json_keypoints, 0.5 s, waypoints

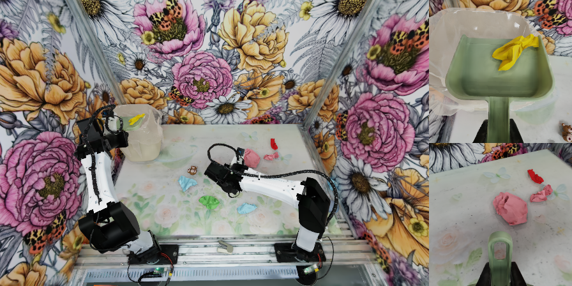R 320 -60 172, 77 -33 -55, -38 -92 2, 18. L 403 438 304, 83 -3 -56, 2 -100 9, 19. Camera -125 56 884, 64 -1 -77, -1 -100 0
{"right": {"points": [227.6, -20.4, 237.9, 326.9, -42.1, 171.5, 312.6, -76.9, 172.2]}, "left": {"points": [303.7, 442.2, 371.2, 403.1, 418.8, 305.3, 402.3, 457.6, 301.8]}}

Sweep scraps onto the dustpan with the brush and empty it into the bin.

{"right": {"points": [227.6, -20.4, 237.9, 323.6, -50.3, 171.7, 316.0, -68.8, 172.0]}, "left": {"points": [308.3, 455.3, 395.6, 412.2, 448.5, 335.0, 411.4, 468.5, 334.7]}}
